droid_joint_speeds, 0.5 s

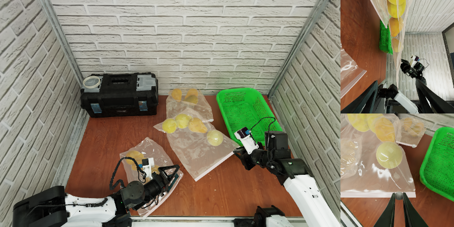R joints 4 50 42 -41 -22 -23, 251 -225 180, 58 42 -70, 58 -82 0, 16. L joints -65 63 4 57 -12 -90, 165 32 169, 60 -80 -5, 3 -4 100, 75. Camera -126 51 887, 63 0 -77, 1 -100 0

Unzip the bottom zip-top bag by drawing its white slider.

[-0.10, -0.18, -0.28, 0.09, 0.02, -0.13, 1.00, -0.06, -0.09, 0.09, -0.25, -0.05, 0.29, 0.26]
